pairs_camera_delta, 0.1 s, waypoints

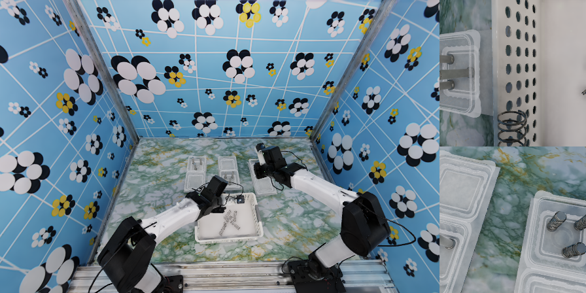R 184 100 877, -22 1 98, 95 -22 22, 25. L 12 231 823, 33 17 93, 4 98 -20, 15. Camera 878, 1 -66 -75

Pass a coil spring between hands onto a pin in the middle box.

R: position x=-28 y=+9 z=-19 rotation rx=+4.6 ry=-13.3 rz=-12.2 grip=+6 | L: position x=+0 y=-34 z=-14 rotation rx=+3.5 ry=+11.9 rz=-7.8 grip=-15
